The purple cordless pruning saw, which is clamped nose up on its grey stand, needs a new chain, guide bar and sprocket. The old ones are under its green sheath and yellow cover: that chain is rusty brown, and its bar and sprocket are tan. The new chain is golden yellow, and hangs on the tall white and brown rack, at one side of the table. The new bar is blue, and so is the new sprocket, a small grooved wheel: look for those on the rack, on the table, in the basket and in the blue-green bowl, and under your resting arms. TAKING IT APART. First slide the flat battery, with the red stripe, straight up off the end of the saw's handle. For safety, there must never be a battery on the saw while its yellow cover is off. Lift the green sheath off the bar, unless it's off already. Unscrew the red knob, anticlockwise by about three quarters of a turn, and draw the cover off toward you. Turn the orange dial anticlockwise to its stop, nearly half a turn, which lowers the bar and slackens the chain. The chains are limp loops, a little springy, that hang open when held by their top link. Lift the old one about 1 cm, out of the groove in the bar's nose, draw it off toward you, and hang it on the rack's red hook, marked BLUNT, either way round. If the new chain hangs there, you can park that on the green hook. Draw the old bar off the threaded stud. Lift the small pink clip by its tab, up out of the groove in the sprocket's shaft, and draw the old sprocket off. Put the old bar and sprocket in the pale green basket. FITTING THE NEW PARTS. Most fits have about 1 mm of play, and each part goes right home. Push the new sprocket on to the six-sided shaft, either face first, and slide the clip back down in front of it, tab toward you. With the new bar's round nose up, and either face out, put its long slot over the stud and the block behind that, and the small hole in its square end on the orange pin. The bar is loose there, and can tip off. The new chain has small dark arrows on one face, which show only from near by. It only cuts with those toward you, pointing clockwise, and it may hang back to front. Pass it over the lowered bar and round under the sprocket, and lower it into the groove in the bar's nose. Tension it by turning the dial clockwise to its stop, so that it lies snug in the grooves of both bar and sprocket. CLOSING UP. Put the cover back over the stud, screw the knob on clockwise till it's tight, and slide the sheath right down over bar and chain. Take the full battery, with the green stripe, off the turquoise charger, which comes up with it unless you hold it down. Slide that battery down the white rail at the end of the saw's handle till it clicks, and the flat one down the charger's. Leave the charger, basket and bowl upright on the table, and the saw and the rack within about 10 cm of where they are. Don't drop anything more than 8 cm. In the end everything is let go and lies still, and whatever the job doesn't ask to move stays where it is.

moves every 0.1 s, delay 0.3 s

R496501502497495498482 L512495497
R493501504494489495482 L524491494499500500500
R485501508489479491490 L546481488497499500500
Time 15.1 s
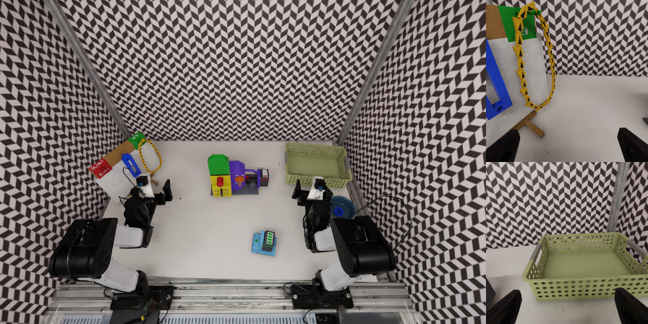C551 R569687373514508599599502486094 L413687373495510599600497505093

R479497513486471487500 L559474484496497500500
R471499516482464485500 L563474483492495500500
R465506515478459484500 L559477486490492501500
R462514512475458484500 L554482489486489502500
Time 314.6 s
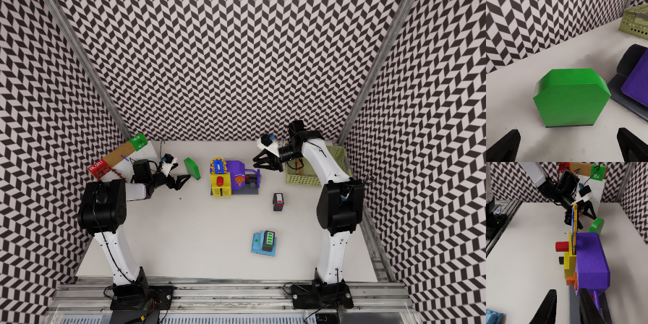C551 R512663376410543499499500600024 L432703400564535568573498432092

L508502505501497500500
L514505510502496500500
L514505510503495500500
L510505511502495500500
L504502513503494501500
L500500511503494501500
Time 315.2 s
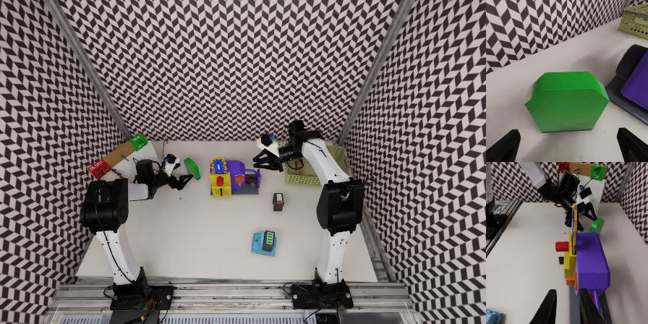C551 R512663376410543499499500600024 L435704400565534568573498432092

L501499512502495501500
L502498512502496500500
L502498512502497500500
L503499511502497500500
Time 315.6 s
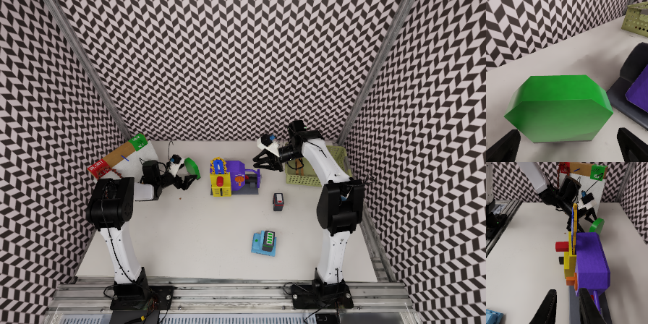C551 R512663376410543499499500600024 L438707402563534570575499433092

L501499509502497500500
L502499509502497500500
L502499510502497500500
L501498509501497500500
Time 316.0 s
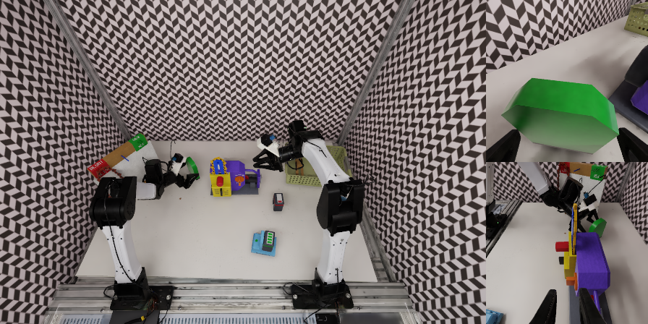C551 R512663376410543499499500600024 L440707404562534570575499434092

L500498507501497500500
L498497505
L498498504
L498498504
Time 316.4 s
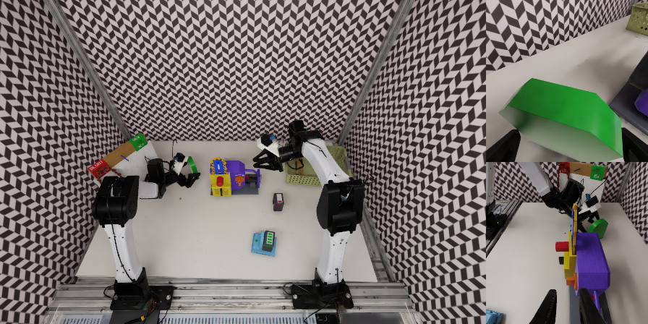C551 R512663376410543499499500600024 L441708406562534571575500434092

L498498504
L498498503
L498498502
L499498502
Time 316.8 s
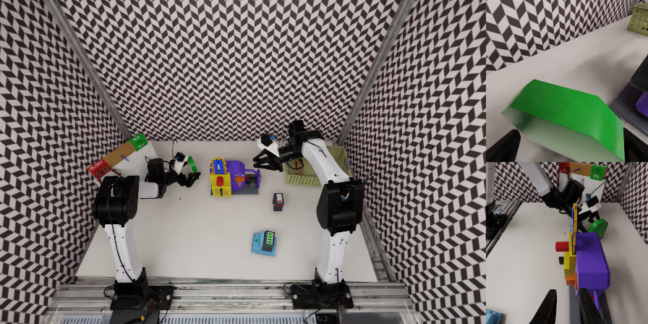C551 R512663376410543499499500600024 L441708407561534571576499435092

hold
hold
hold
L500500500500501500480
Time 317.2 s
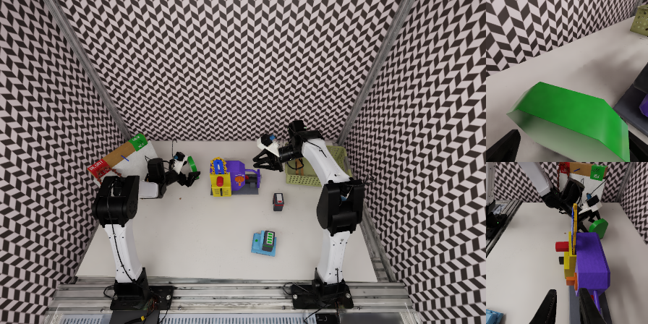C551 R512663376410543499499500600024 L440707407560534572577500436092

L500500500500501500480
L500500499500501500488
hold
L500501498
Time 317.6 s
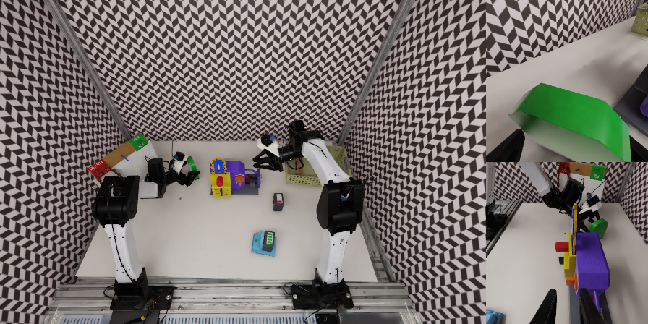C551 R512663376410543499499500600024 L440707408560533573577500436079

hold
hold
hold
hold
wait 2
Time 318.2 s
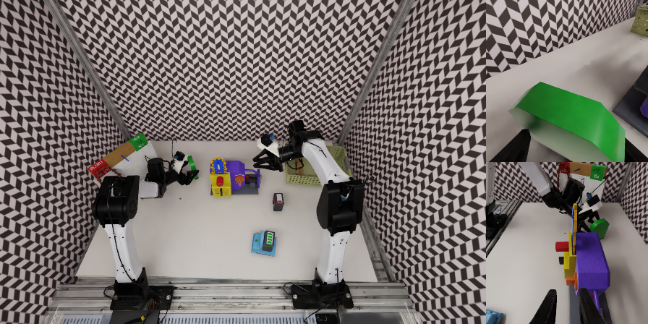C551 R512663376410543499499500600024 L440707408560533573577500436073

hold
hold
hold
hold
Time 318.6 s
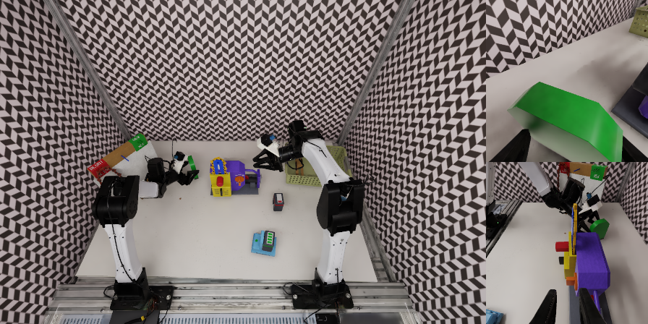C551 R512663376410543499499500600024 L441707407561533572576500436073

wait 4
L500501499500499500522
L500501500500499500522
L500501500500499500512
hold
hold
hold
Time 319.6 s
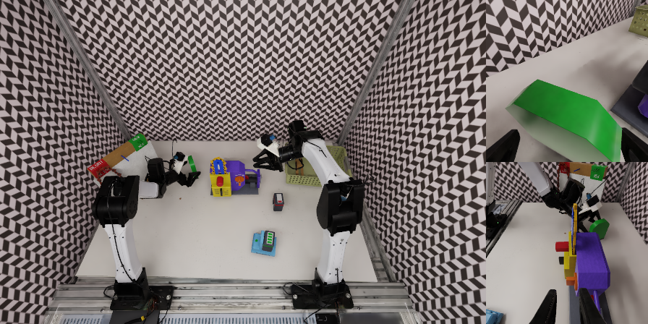C551 R512663376410543499499500600024 L441707407561533572576500435093

L494501496
L489502490499499500500
L486502486
L484497486500500499500
L483490490
L484485494504501499500
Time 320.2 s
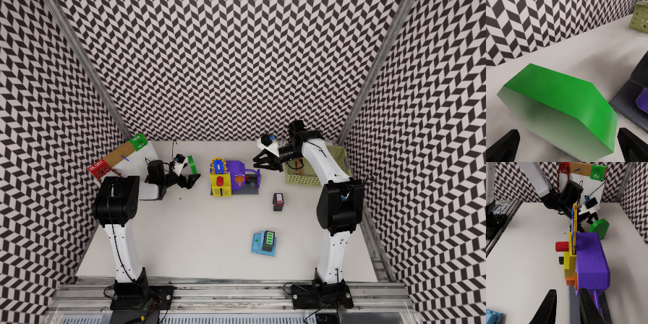C551 R512663376410543499499500600024 L440710404560536571577498436093

L486482504506502500500
L488482510507503500500
L489483515506503500500
L490486519505503500500
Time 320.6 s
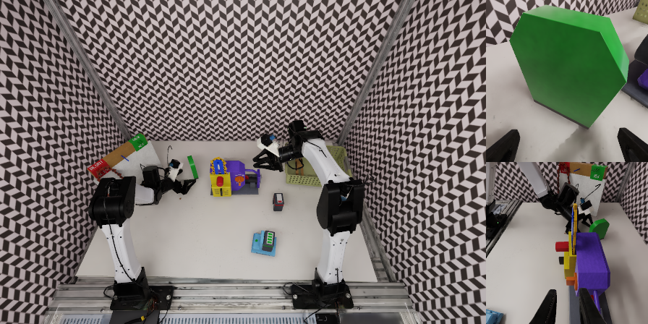C551 R512663376410543499499500600024 L434715400559539571578494438093

L496493516503503500500
L501501511
L505503506
L507500506
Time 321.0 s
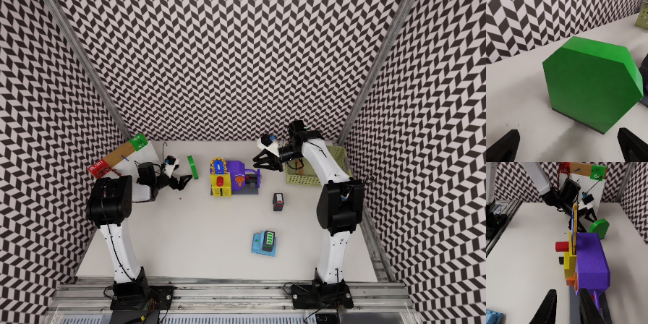C551 R512663376410543499499500600024 L430710405559534573578498438093

L508497507
L509497507
L512498506
L512499506
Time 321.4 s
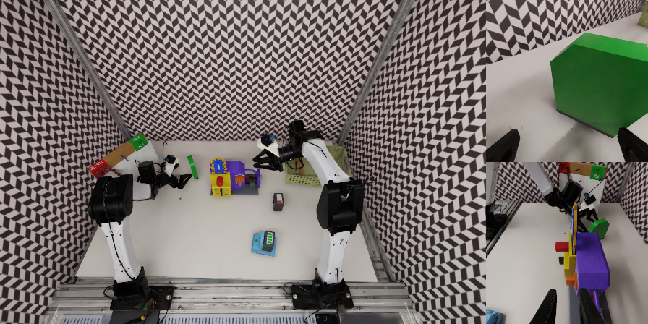C551 R512663376410543499499500600024 L430711407559535573578498437093

L512498507
L511498509
L510497509
L510498509
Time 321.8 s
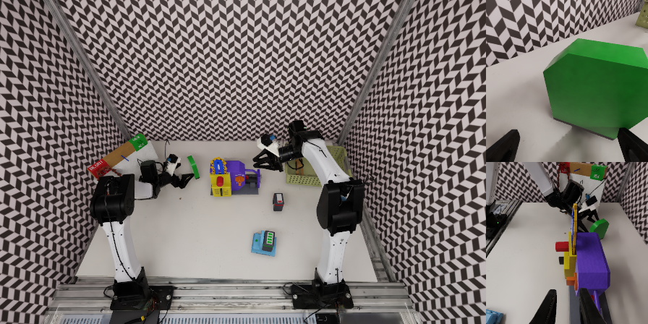C551 R512663376410543499499500600024 L432711407560534572577498436093

L504495503
L500493498
L496490493
L495487489500499500500
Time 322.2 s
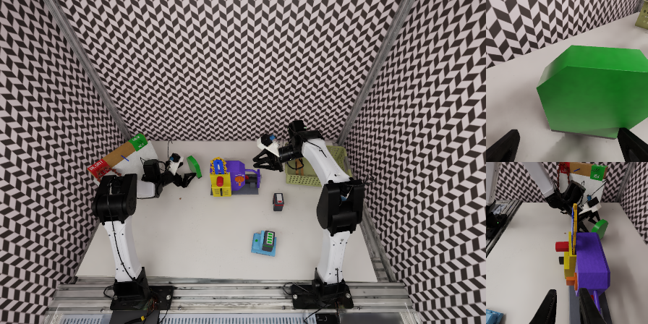C551 R512663376410543499499500600024 L435711408561534572577498436093

L500479490501498500500
L503470494503497500500
L506466498504496500500
L508469498503495500500
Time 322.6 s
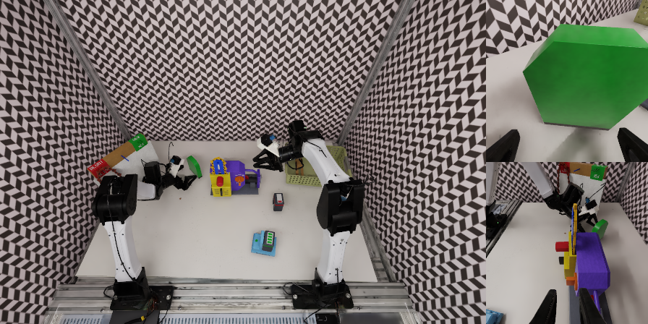C551 R512663376410543499499500600024 L435714405561537570577496436093

L508476499502496500500
L506481500502497500500
L502484502502498499500
L500485502
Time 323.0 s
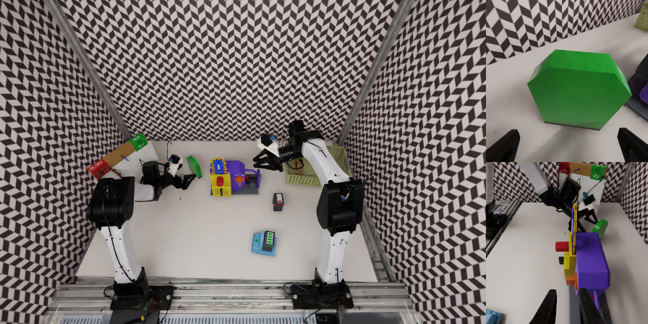C551 R512663376410543499499500600024 L436708404558536573579497439093

L501485502503499499500
L501484502503499500500
L501485502503500500500
L502488502
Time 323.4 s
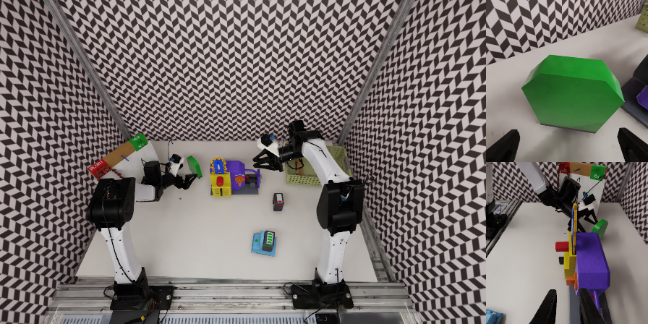C551 R512663376410543499499500600024 L437708403557537574580496440093

L502494501
L502500500
hold
hold
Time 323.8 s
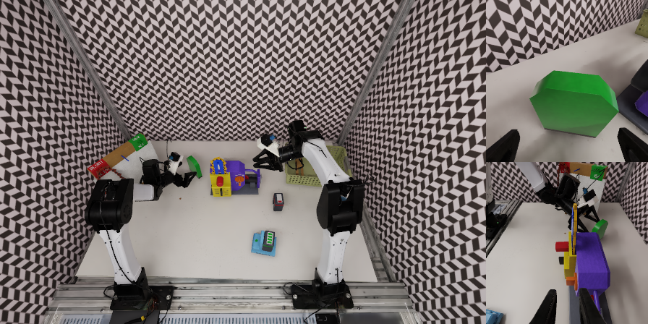C551 R512663376410543499499500600024 L437704404556535575581498441093

hold
L501501502501504500500
L502501503501509500500
L503502504502513500500
L503506504502515501500
L501515499499511501500
L499520496497507501500
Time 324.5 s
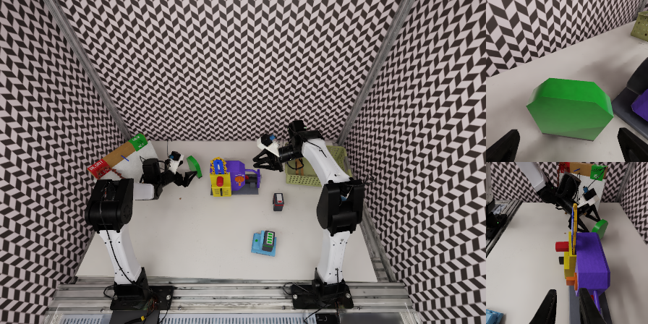C551 R512663376410543499499500600024 L438702405559533574578499437093

L498518495496504500500
L498516497497503500500
L497515498497502500500
L496515499497501501500
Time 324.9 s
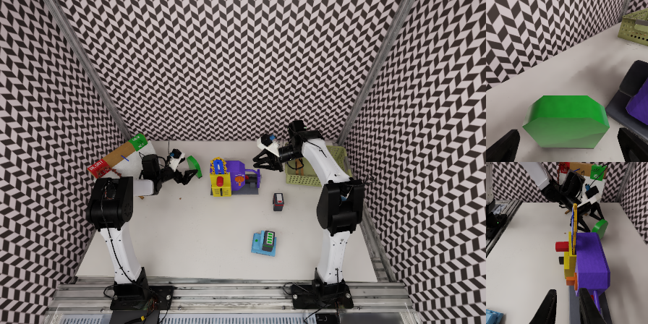C551 R512663376410543499499500600024 L439700406566531568572502430093

L496513500
L497507500
L499501501
hold
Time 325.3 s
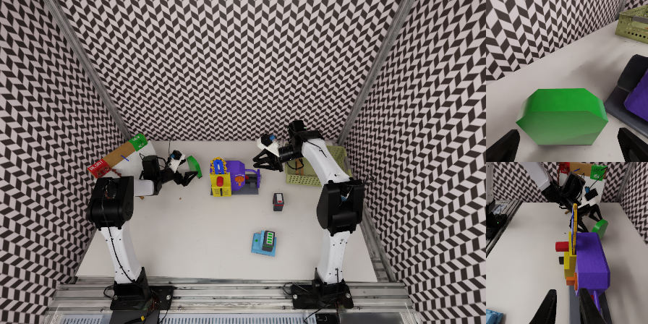C551 R512663376410543499499500600024 L439703405567532567570500429093

hold
hold
L499501502
L498502504
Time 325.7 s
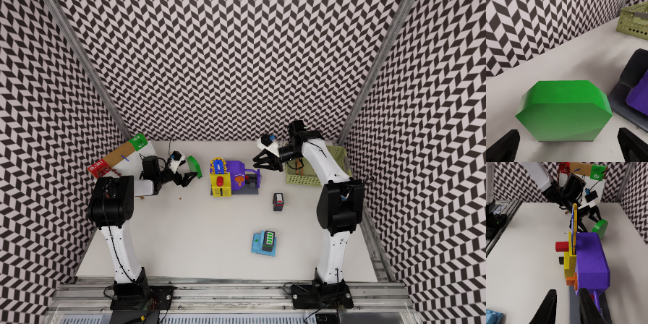C551 R512663376410543499499500600024 L439704405567533566570500429093

L499502505
L500504505500499500500
L502504504
L504504504
L505503506
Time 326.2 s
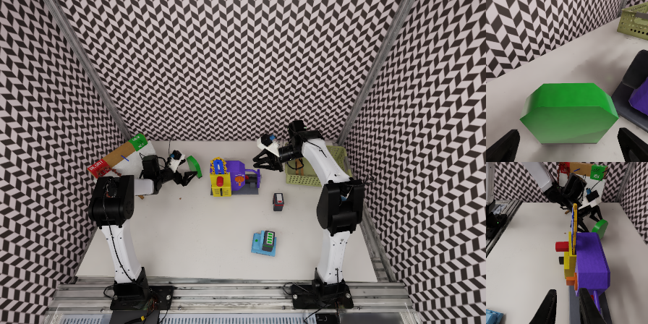C551 R512663376410543499499500600024 L439704406567533566570500429093

L506502507
L506502508
L509502507
L510502507
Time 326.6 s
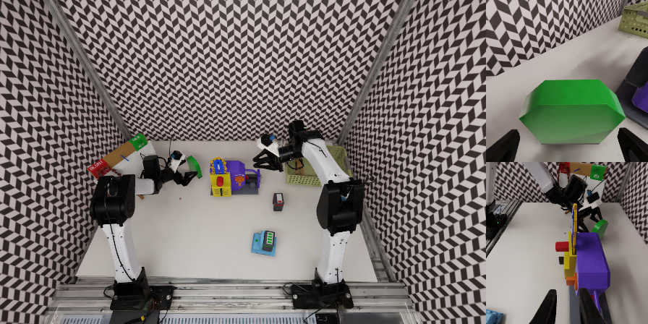C551 R512663376410543499499500600024 L438706407567533566570500429093

L511502507
L508500507
L506499505
L504498504
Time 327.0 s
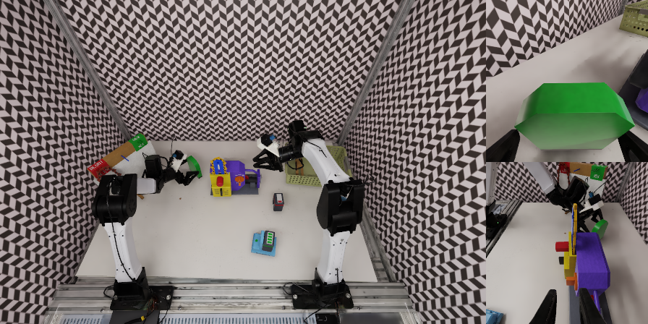C551 R512663376410543499499500600024 L440707409567534566570500429093

L503498504
L503498503
L504498503
L504498503
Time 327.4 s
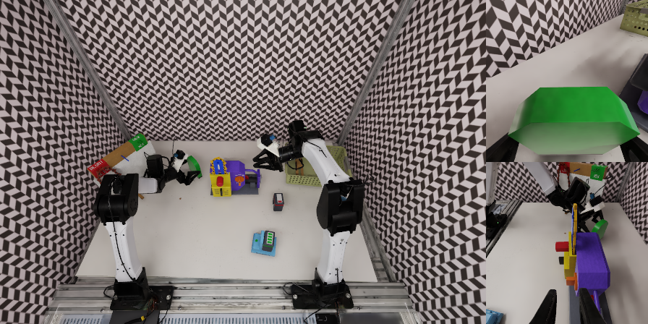C551 R512663376410543499499500600024 L441707409567534566570500429093

L502499502
hold
hold
hold
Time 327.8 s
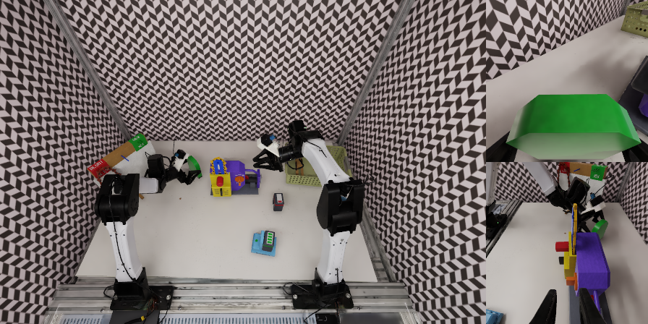C551 R512663376410543499499500600024 L442707410566533567571501429093

L499500500500500500479
L499500500500500500479
L500500500500500500488
L499500500500500500493
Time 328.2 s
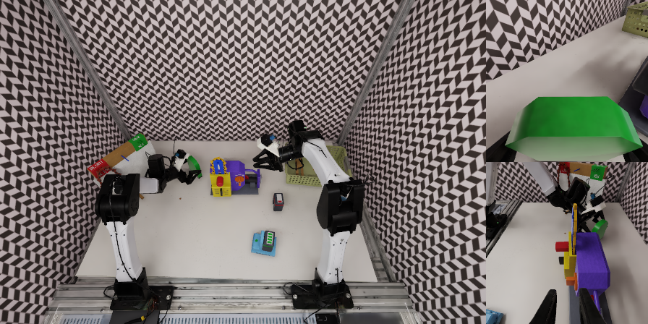C551 R512663376410543499499500600024 L442707410566533567571501430089

L499500500500500500493
L500500500500500500493
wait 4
L500486497501499499490
L500471495502498499490
L503448485506492496490
L506425475511488493490
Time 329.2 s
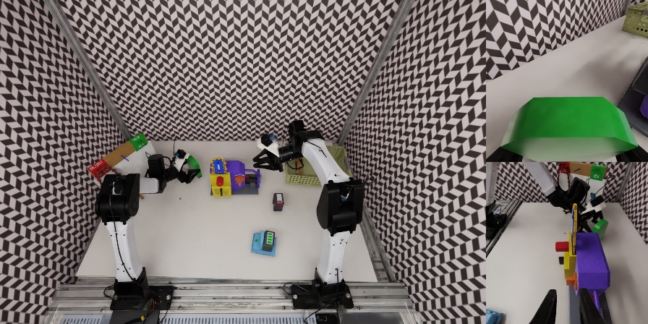C551 R512663376410543499499500600024 L442707410566533567571501430080

L511404473515484492490
L513392479518482491490
L512393484515479491490
L509402484510477491490
